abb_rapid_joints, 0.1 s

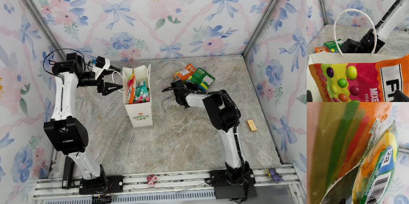R joints 26 132 80 -1 57 -44, 503 -214 29, 66 -61 -45, 36 -26 89, 26. L joints 6 109 110 -84 75 82, 379 184 325, 13 -96 -26, -99 -14 1, 83. Camera -103 46 970, 49 0 -87, -5 -100 -2
T_ROB_R: MoveAbsJ [26.0,131.6,79.6,-1.4,56.7,-44.2], vmax, fine, tool0;
T_ROB_R: g_MoveTo 26.1;
T_ROB_L: MoveAbsJ [6.1,108.5,110.3,-84.5,75.4,82.1], vmax, fine, tool0;
T_ROB_L: g_MoveTo 83.0;

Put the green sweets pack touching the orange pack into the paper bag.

T_ROB_R: MoveAbsJ [25.7,131.0,79.4,-0.3,55.8,-44.7], vmax, fine, tool0;
T_ROB_R: g_MoveTo 19.3;
T_ROB_L: g_MoveTo 80.8;
